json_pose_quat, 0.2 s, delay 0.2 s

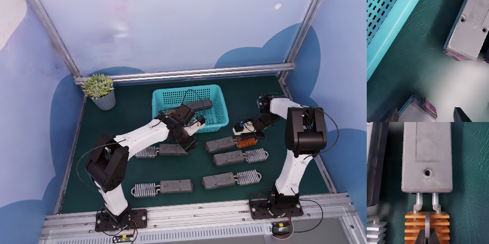R 309 -238 48, -9 52 -85, 98 18 1, 5. L 282 14 100, 21 -35 -91, -83 -56 3, 59. Camera -193 48 936, 57 -1 -82, -7 -100 -3
{"right": {"position": [0.309, -0.238, 0.048], "rotation": [0.206, -0.614, -0.741, -0.178], "gripper": 0.005}, "left": {"position": [0.282, 0.014, 0.100], "rotation": [0.109, 0.866, -0.455, 0.175], "gripper": 0.059}}

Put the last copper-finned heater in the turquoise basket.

{"right": {"position": [0.297, -0.236, 0.088], "rotation": [0.218, -0.618, -0.736, -0.169], "gripper": 0.000}, "left": {"position": [0.271, 0.062, 0.115], "rotation": [0.103, 0.882, -0.424, 0.179], "gripper": 0.060}}
